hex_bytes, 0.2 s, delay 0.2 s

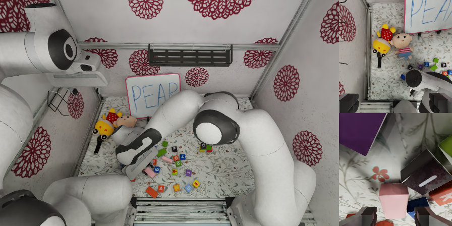R -108 858 313, 48 79 -38, 64 -2 76, 41. L -314 422 454, 0 100 0, 100 0 2, 78. Camera 888, 0 77 64, 100 0 0

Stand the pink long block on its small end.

8028057FF8008008007A3800800800800800800000
